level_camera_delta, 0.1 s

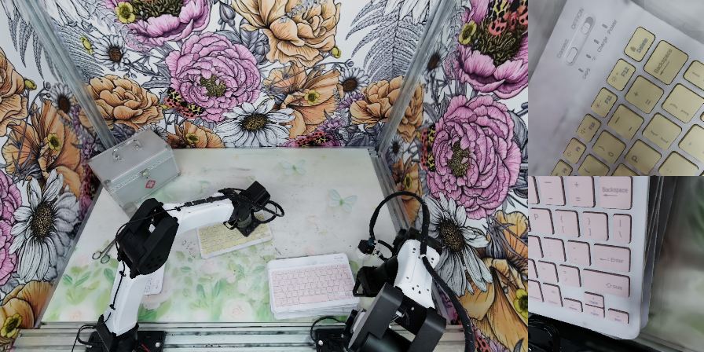R 266 791 258, -34 94 -5, 93 34 9, 40. L -70 852 508, 0 94 35, 72 24 -65, 40. Camera 877, 0 76 65, 100 0 0

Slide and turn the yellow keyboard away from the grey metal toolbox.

R500500500500500500500 L502524443484506507501
